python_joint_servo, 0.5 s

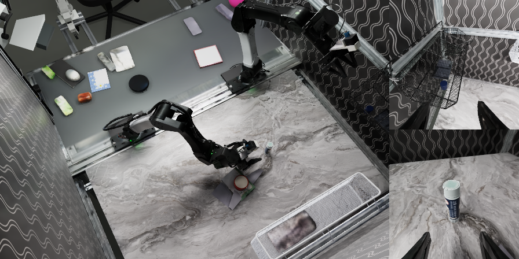R joints 38 128 66 38 -41 -14, 356 108 52, 15 94 -31, 99 -17 -3, 61. L joints 20 71 90 -36 6 1, 361 418 435, 93 24 -29, 25 -97 1, 60. Camera 729 -393 1390, -40 22 -89, 49 87 0
right.servo_j([0.663, 2.237, 1.146, 0.671, -0.715, -0.250])
right.gripper.move(0.061)
left.servo_j([0.351, 1.241, 1.567, -0.621, 0.106, 0.015])
left.gripper.move(0.060)

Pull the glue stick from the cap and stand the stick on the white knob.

right.servo_j([0.657, 2.200, 1.139, 0.652, -0.737, -0.270])
left.servo_j([0.350, 1.241, 1.575, -0.621, 0.106, 0.015])
